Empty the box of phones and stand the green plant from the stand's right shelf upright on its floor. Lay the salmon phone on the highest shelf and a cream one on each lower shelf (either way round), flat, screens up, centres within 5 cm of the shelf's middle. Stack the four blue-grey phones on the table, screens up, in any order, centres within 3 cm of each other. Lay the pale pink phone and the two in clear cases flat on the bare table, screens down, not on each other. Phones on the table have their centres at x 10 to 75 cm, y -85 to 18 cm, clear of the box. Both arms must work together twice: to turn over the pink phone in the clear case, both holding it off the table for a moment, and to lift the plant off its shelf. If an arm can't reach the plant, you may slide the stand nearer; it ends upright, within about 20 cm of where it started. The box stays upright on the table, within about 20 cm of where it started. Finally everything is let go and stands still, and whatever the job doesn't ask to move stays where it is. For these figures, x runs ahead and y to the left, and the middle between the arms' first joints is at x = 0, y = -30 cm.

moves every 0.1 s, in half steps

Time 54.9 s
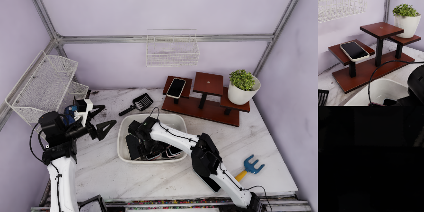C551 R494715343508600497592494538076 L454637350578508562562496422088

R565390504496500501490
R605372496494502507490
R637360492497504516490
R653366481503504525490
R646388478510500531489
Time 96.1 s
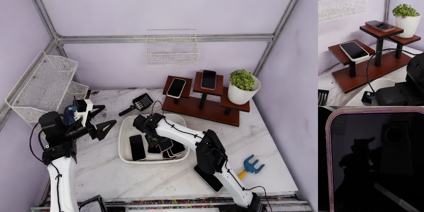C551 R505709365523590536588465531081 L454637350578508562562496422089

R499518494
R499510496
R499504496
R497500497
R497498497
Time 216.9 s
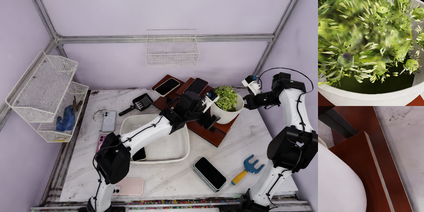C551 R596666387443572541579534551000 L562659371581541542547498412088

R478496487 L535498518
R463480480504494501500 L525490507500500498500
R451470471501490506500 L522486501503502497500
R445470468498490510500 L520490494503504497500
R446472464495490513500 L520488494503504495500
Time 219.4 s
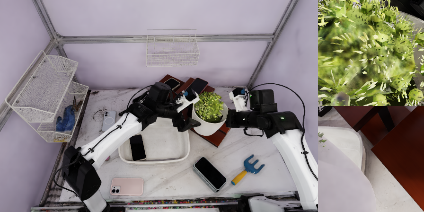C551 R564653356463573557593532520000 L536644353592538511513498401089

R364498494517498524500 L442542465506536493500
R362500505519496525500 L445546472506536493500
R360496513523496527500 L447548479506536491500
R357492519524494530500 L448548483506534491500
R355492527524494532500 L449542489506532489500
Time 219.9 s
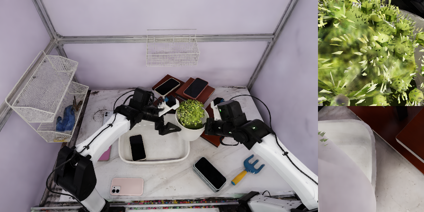C551 R549665355470575559595530511000 L520656355592539502504496400089

R354490532525494534500 L454536494506532489500
R358492535525494534500 L459540500505532487500
R358492535525492534500 L461544500503532486500
R361486536525492536500 L467540501503530486500
R361480538527492536500 L473532502503530484500
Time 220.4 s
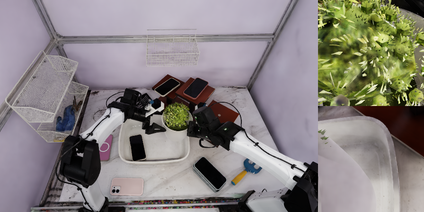C551 R535678360475576560596529503000 L507669362592540496497496400089

R367476537529492539500 L479528502501528484500
R370476534529490539500 L484526499501526484500
R377478529527488538500 L491528492499524484500
R382476528527488538500 L496528489497520483500
R388474525529486537500 L506530483496518481500
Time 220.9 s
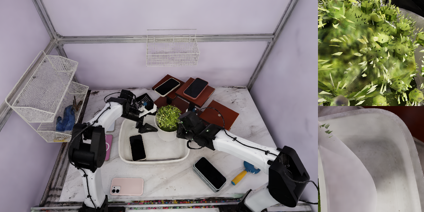C551 R527690365477576561595530498000 L499681369591541492492498400089

R395472523529486537500 L513532478494518480500
R402468520531484537500 L520528474494516480500
R404464518531484537500 L523526470492516480500
R406458517531484537500 L525520469492514480500
R408454517531484537500 L527516467490512479500
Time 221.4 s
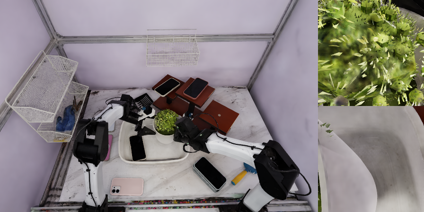C551 R525700366478576561595530497000 L497691371590542490489499401089

R409450515531482537500 L528512465490512479500
R411446516531482537500 L528508463490512479500
R415444515529484535500 L528504465490512481500
R419442516528484532500 L526500467489510483500
R442452512524490523500 L516500471488508487500
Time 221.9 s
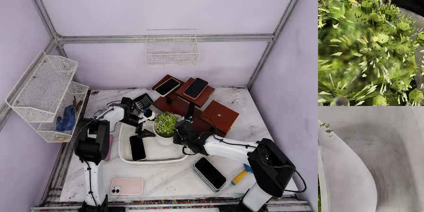C551 R525704366478576562595530497000 L497696371590542490489500401089

R465466511519496514500 L505500477490506492500
R494478507516502503500 L494504482489502494500
R523492505511508494500 L482508490490500498500
R524490503511506496500 L475502491491500496500
R526488501511504498500 L474498488491500496500
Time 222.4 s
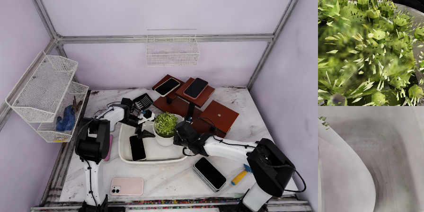C551 R526706365479576561596529497000 L496698371590542490488502401089

R520482502513502499500 L478494487489500496500
R513474507514502501500 L485492485489500496500
R508470510514502501500 L491492484487502495500
R506470509514502501500 L494494482487502495500
R507472508514502501500 L495494485487500495500
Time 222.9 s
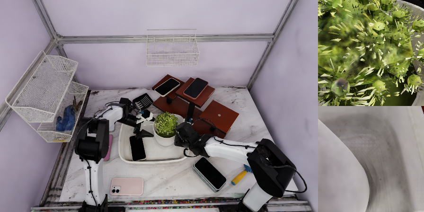C551 R527707364479576561596528497000 L494697372590542490488502401089

R507472508514502501500 L495494483487500495500
R507474508512504501500 L495494485487500495500
R507484508508504500500 L497494487489500494500
R505494505504504499500 L500494492493500494500
R504502501 L501496496
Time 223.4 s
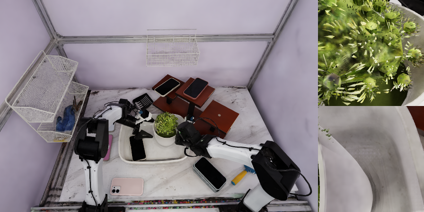C551 R527703365479573566595530498000 L493697370591540488488497401089

hold
hold
hold
hold
hold
R504458489 L472468504
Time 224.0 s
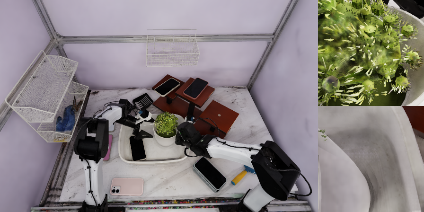C551 R528703365480573566596529497000 L493696369591539488488497401089

R507416475 L443434506
R546376477500494500514 L411394504502496500500
R577354486502488502509 L394372490500492500500
R594360471500478498528 L390374452498478502500
R594374452495468493520 L393372424501466504500
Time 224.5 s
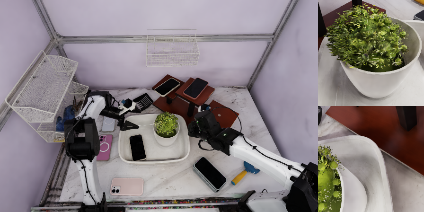C551 R542677364477567570595532500024 L474679372592539499499499400089

R504404435489454485540 L418384403507450508500
R425426431481446482529 L443398404512440513500
R355472441478450479532 L471416426510432512500
R337514449475460474518 L484424460508424512500
R340542456477474473522 L468432489508416502500
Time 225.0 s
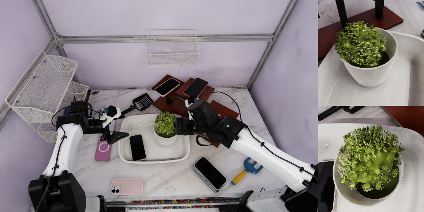C551 R522662354463573558593525527078 L465660351584542534536505407089

R346542463483486472513 L447436501510408492500
R351534470491492474507 L414440521511410478500
R352528475497496475500 L388438537513414468500
R362552487496502472500 L383440549513432468500
R370576497493506468500 L398446546513452470500
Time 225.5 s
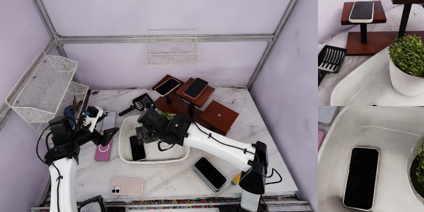C551 R486667349468579552592513536088 L449652352562530572576498435089

R403622512482512468500 L438452530514474483500
R433656518474518468500 L474464517514490491500
R472674515467520471500 L494472507513496499500
R487674512468522477500 L499478504512498501500
R506648501475516482500 L499482504510498502500
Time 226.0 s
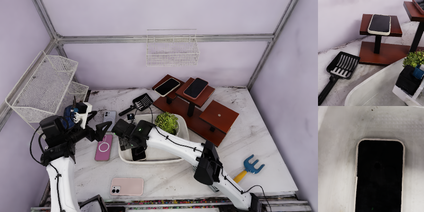C551 R471695353485589544596503528088 L443649355559524577580493441089

R509620498482512490500 L499484504509496504500
R505574495488506498500 L497486503509496504500
R497544495492504500500 L498490502507496506500
R494520499495502503500 L496492501505496505500
R496512499 L496496501
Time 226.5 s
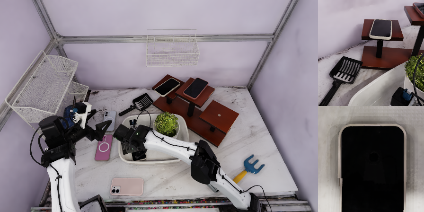C551 R472705353489590541597501525088 L443647355558522578581496441089

R498514498 L495500503
R503516495494502499500
R503516495494502499500
R505514497
R505514497
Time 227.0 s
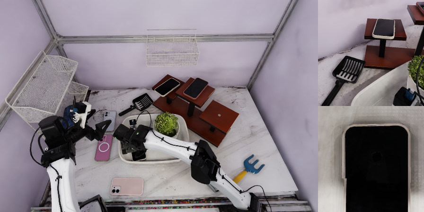C551 R472705352487591540597503524088 L443647355557522579582497442089

R505512497
R505512497
R505512497
R505512497
R502510498
R502506498
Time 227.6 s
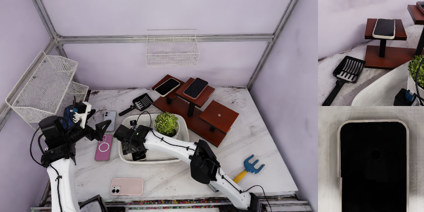C551 R473707352489591539597502524088 L443647355557522579582497442089

R500500500
R498494502
R498494502
R498494502
R498494502
R498494502
R498494502
R498494502
R498494502
R494518509
R493544515
R493554515
R498562510
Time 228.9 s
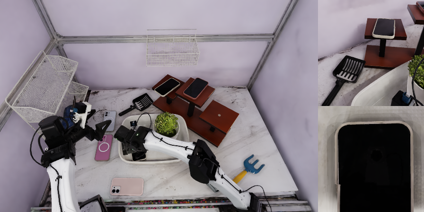C551 R472711353489591539597502523088 L443647355557522579582497442089

R499558504
R498546502
R495530503
R495520503
R496516501
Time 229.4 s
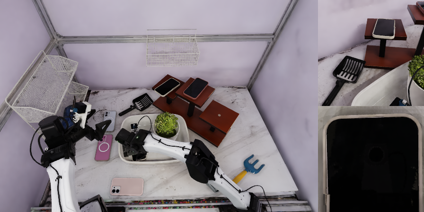C551 R472716354489591539597502523088 L443647355557522579582497442089

R500516500
R500516498
R502516498
R502512498
R502506498
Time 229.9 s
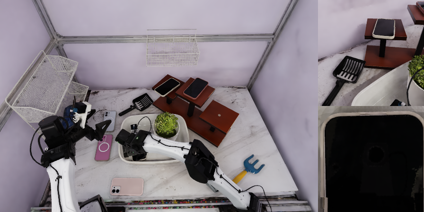C551 R472718354489591539597502523088 L443647355557522579582497442089

hold
hold
hold
hold
R500498500500500500475
R500498500500500500475
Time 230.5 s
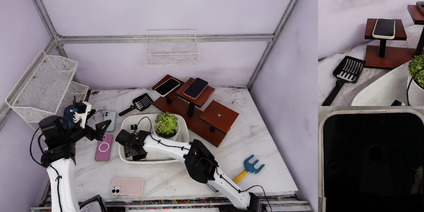C551 R472719354489591539597502524077 L443647355557522579582497442089

R500498500500500500486
R500498500500500500488
R500498500500500500488
R500498500500500500488
R500474500
R500448500
R505398497
R507354495505504503490
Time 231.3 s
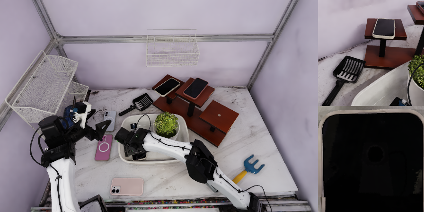C551 R472713353490592537597501524075 L443647355557522579582497442089

R522324482509508504490
R540320466512512502490
R570322451516518501490
R578304439521522507490
R591290438529526516490
